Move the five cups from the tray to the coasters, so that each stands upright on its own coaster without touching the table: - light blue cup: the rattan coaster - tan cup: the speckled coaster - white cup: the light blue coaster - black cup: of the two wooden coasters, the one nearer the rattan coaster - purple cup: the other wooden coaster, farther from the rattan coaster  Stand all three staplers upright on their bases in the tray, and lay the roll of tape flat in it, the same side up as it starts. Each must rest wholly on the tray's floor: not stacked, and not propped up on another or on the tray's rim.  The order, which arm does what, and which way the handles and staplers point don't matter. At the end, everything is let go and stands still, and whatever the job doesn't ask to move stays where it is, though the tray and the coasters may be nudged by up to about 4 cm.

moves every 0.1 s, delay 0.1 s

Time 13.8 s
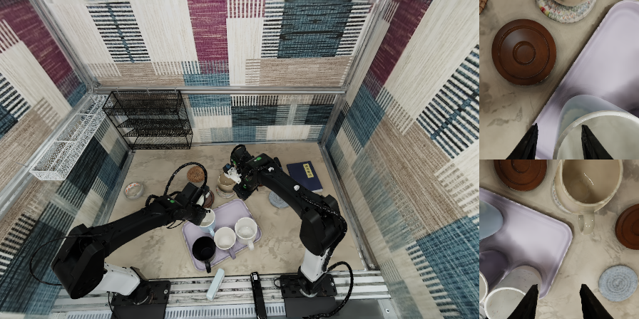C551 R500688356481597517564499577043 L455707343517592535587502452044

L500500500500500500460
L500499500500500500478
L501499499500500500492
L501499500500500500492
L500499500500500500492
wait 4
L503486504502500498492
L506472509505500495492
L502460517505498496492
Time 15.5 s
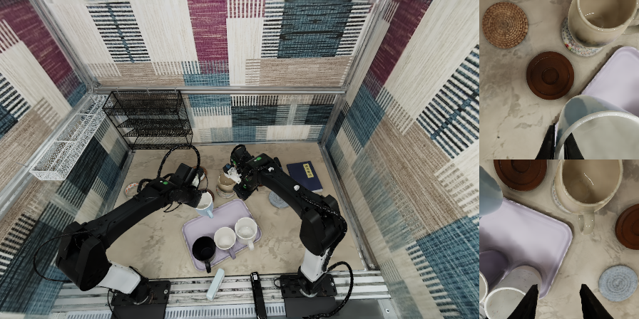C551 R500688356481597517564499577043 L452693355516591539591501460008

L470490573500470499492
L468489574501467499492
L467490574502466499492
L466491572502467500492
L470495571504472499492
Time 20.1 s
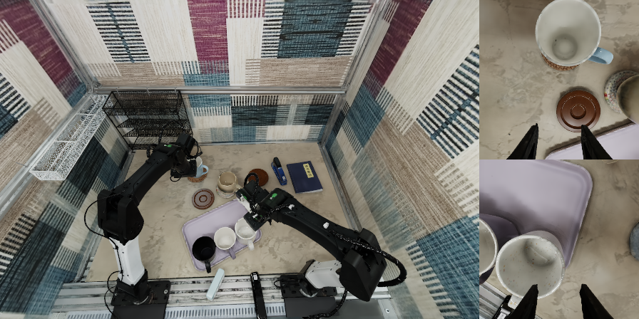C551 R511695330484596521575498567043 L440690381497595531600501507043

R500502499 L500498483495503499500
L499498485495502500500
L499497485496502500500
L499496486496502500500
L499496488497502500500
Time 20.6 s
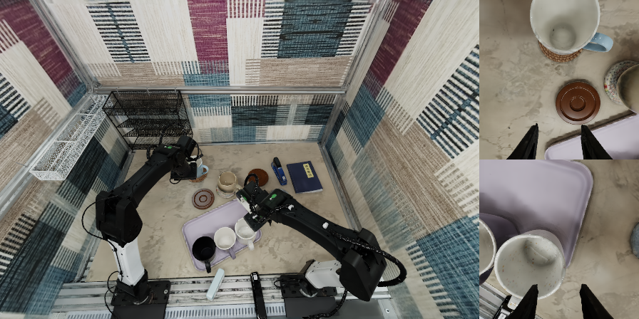C551 R511696330484596521575498566043 L441690378498596528600501506043

L500497491
L500499495
L501501497
L501502499
hold
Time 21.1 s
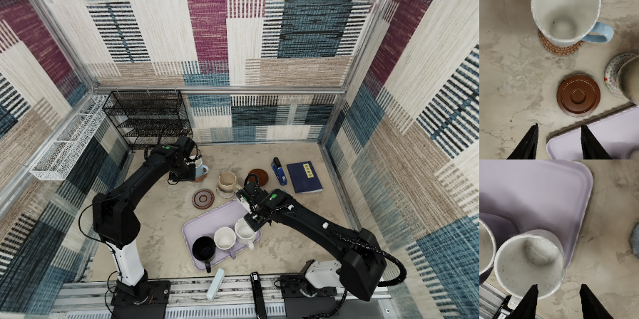C551 R511696330484596521575498566043 L441688375498597526600500505043

hold
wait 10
R499513503
R497525505
R495533508
R493532512501501501500
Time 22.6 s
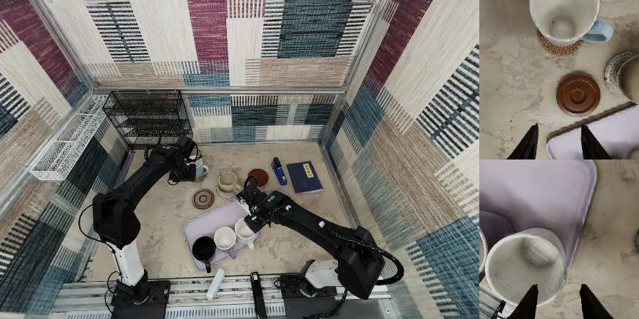C551 R512701329486597519575498566043 L441689375498597526600501505043

R491520514502501503500
R491512513503500503500
R492504511503500504500
R495501508503500503500
R497500506
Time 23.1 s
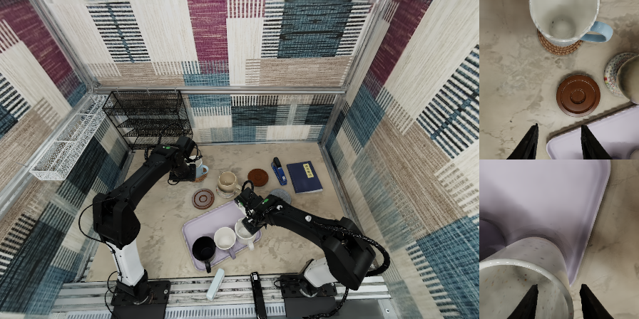C551 R510709331486597519575498566043 L441689375498597526600501505043

R498500505
R499500504
R500500503
R500500503
R501500502
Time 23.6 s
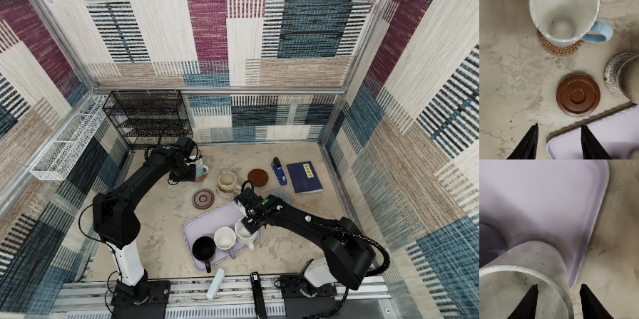C551 R509709332485597520575498566043 L441689375498597526600501505043

hold
hold
hold
hold
R500500500499500500460
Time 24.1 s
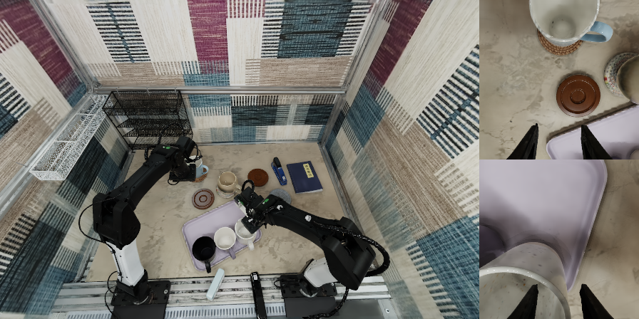C551 R509709332485597521575497566043 L441689375498597526600501505043

R500500500500500500460
R500500500500500500478
R499499498499500500493
R499499498499500500493
R499499498499500500493
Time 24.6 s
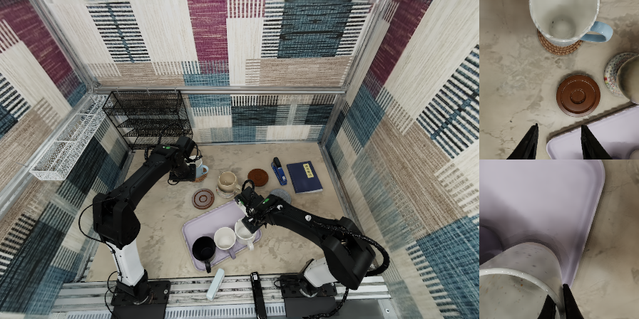C551 R510709333485597521575497566008 L441689375498597526600501505043

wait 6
R495485504502500503493
R491472508504500506493
R501465516504501506493
R511462524504502506493
R530464540505506505493
R544466550506507504493
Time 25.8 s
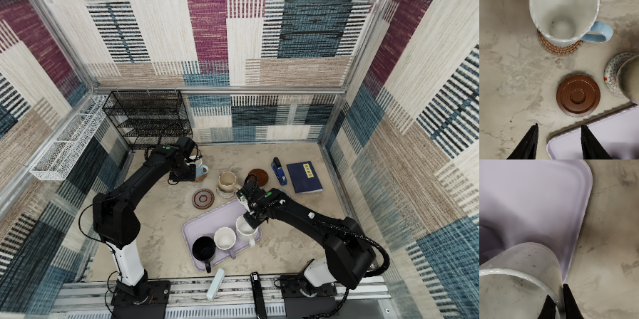C551 R513704336486597519578499563008 L441689375498597526600501505043

R552471556506508503493
R553476558506508503493
R551484559505507502493
R550488560505507502493
R547491561507506502493
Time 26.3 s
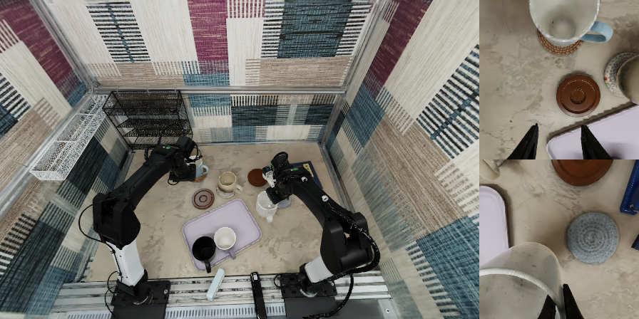C551 R537698358490597523589499546008 L441689375498597526600501505043

R545493563509505503493
R532500552510502502493
R520506543511500502493
R507509525509498501493
R500509515507497501493
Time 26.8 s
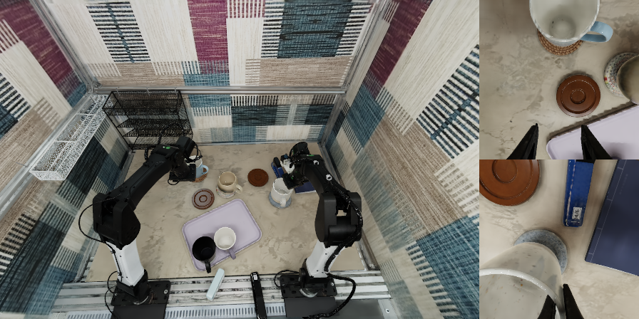C551 R555703375493597525594498535008 L441689375498597526600501505043

R500510503502499500493
R501514495497500499493
R501509496
R501504498
hold
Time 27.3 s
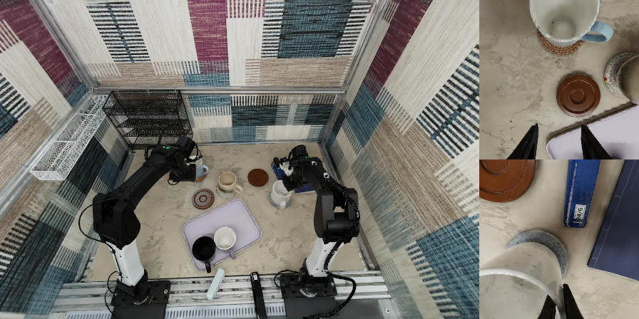C551 R555708374493597522593499536008 L441689375498597526600501505043

R501498502
R501497502
R501497502
R501497503503500499493
R501496503503500500493
R501496503503500500493
R501496503503500500493
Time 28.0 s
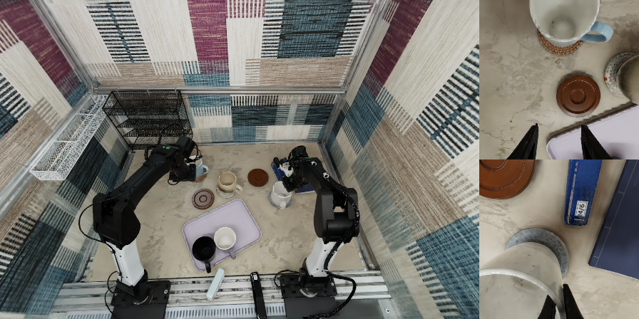C551 R555709374493597521593499536008 L441689375498597526600501505043

R500496503
R500496503
R500497503
R500497501
R500497500
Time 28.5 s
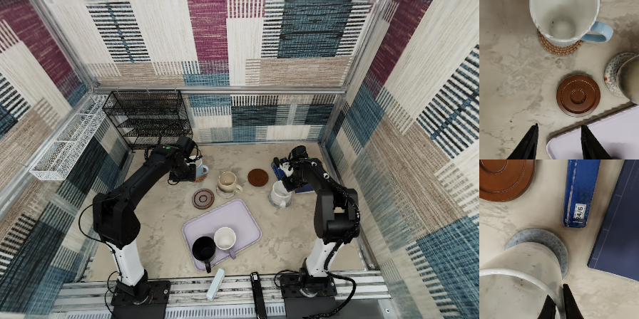C551 R555708375493597523593498536008 L441689375498597526600501505043

R500497500
R500497500
R499497500
R499497500
R499498500
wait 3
R500501500500500500537 L503501487500504499500
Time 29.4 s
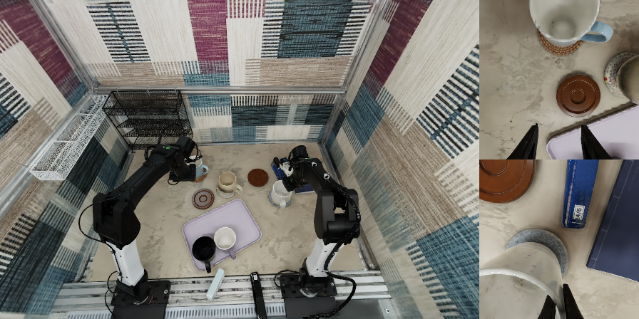C551 R555708375493597524593498536008 L441689375498597526600501505043

R500502500500500500537 L506503473500509499500
R500502500500500500526 L512503450500519498500
R500505499 L519492438503527495500
R501496495 L524487431505535493500
R502484492 L526488429505539491500
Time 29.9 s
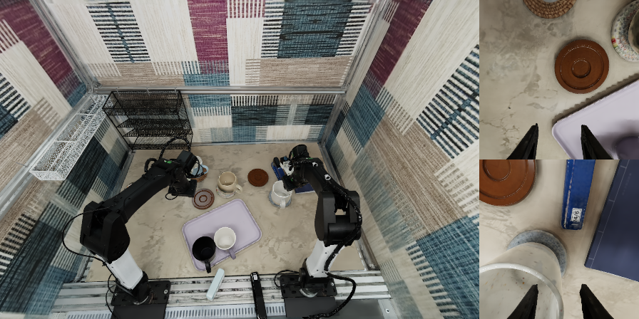C551 R555706375493596526593497536043 L442695357500598520599503487043

R498475488 L527494427503542491500
R494471484497499500500 L527499426502543492500
R477477472495499500500 L526500429501539493500
R462483461493499500500 L524499433500535493500
R445489453493499501500 L519498447500525493500
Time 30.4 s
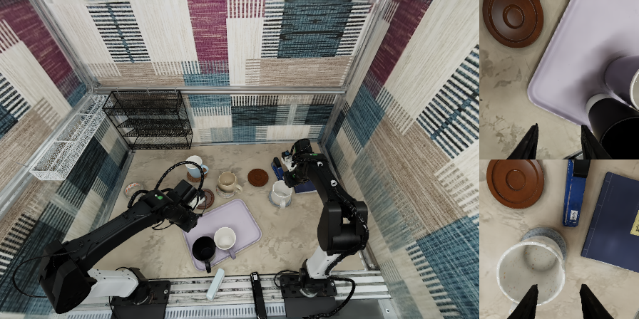C551 R552693372492595530593496537043 L451695326515597517580498440043

R442494449492501500500 L514498458499518494500
R453503454491504499500 L509497476499510496500
R465509462491506498500 L506496487499505496500
R486515476491507497500 L503496494499502497500
R499517486492507496500 L502496495499502497500
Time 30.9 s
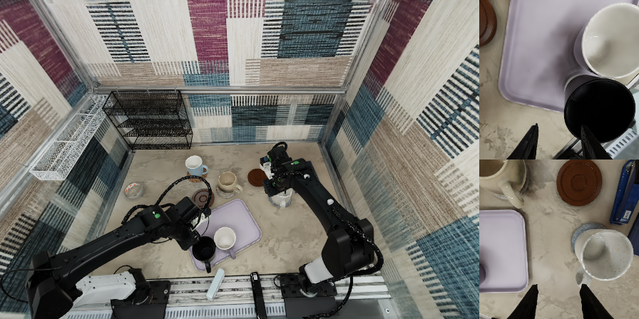C551 R528684357486595529590500543043 L454695314520597514567496426043

R506516493494506496500 L502496495499502497500
R507516495495505495500 L502496495499502497500
R507516495495504496500 L502497496499501497500
R506515495495503496500 L501498497
R504513496495502496500 L501499497
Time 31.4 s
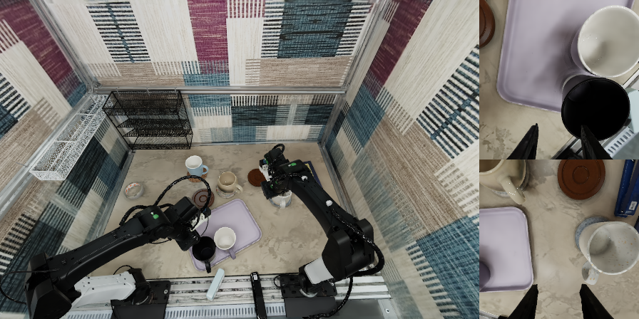C551 R528685355488596527592500539043 L455695314523596514567495426043

R503509498497501497500 L500500499
R501508499497500498500
R500507500
R499505500
R499503500
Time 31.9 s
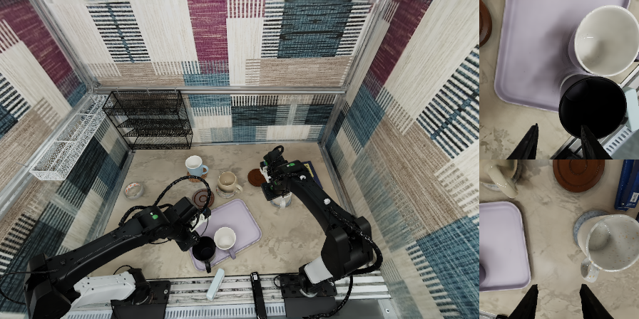C551 R529688354491597524593499538043 L455695313524596513566494425043

hold
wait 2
L503512501
L506523502
L509531504
L513532507
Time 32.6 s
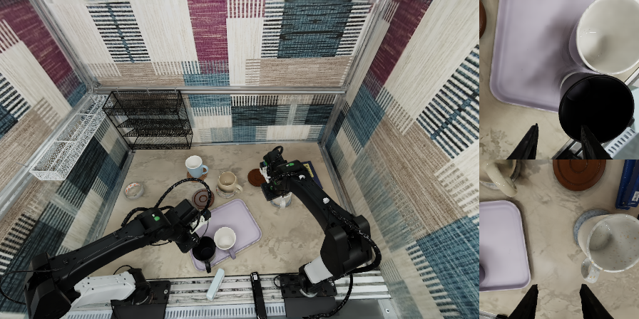C551 R529688354492597524593499538043 L455697312523597512566494425043

L514523509502500498500
L514515510503499497500
L512507509503499497500
L509504507503499498500
L506503505
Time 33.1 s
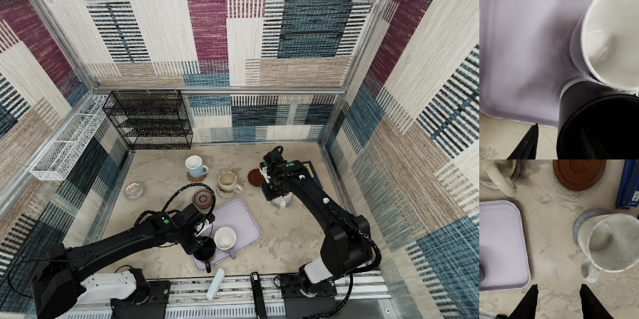C551 R529688354492597524593499538043 L457707313523597511565494424043

L505503504
L503503504
L503503503
L502502503
L501501502
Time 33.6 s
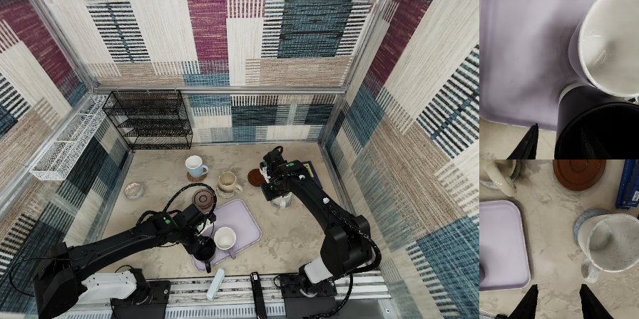C551 R529688354492597524593499538043 L458707314524596512565493424043

L500501502
hold
hold
hold
hold
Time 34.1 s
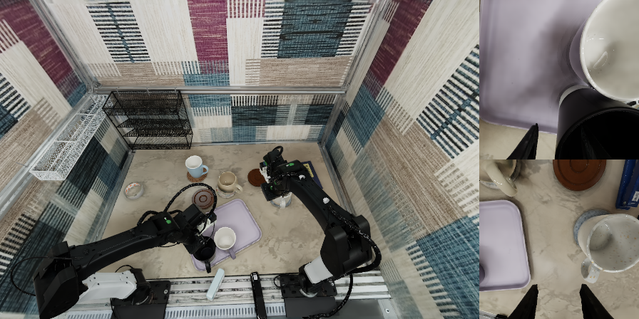C551 R529688354492597524593499538043 L459707314524596513566494425043

L500500500499500500460
L500500500499500500460
L500500500500500500479
L500499500500500500493
L500499500500500499493
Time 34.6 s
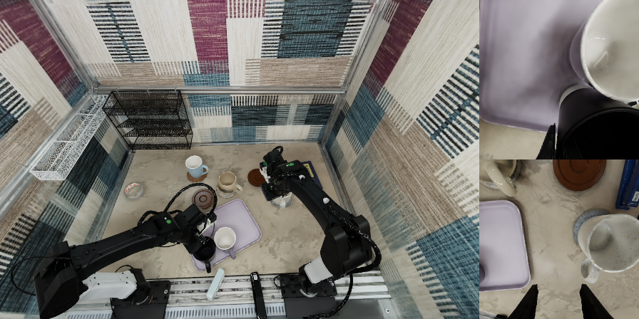C551 R529688354492597524593499538043 L458707314523596513566494425007

L500499500500500499493
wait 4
L504486502501500497493
L509472503502501494493
L498464510502499494493
L488457517503497494493
L468459533504488494493
L453467540503483495493
L447475549502477496493
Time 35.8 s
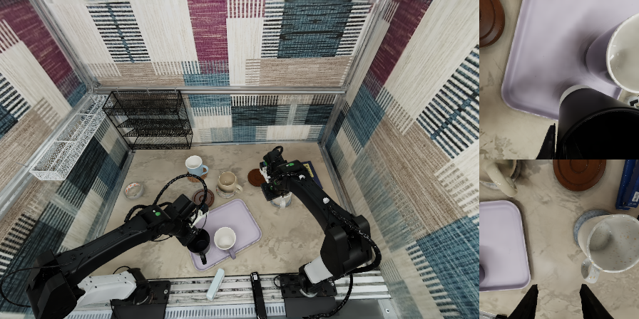C551 R529688354491597524593499538043 L450700321523596517574494433007

L450478554502475496493
L469478564503471495493
L485479574503467495493
L508479582504464495493
L521478587506461495493
